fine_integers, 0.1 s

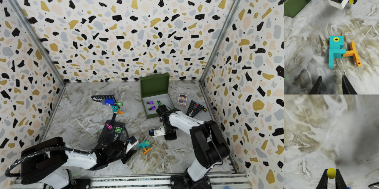R 245 -233 46, 1 -16 -99, 100 0 1, 13. L 177 -10 40, 43 -65 -63, -83 -55 0, 30. Camera -119 -55 884, 64 -2 -77, -3 -100 0
24477,-23257,4585,21337,21244,-1614,1304,17704,-985,3961,22191,-11912,10602,3010

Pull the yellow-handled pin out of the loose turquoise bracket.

23757,-24084,3114,21012,20992,-2542,0,17716,-987,3968,22191,-11908,10603,3044
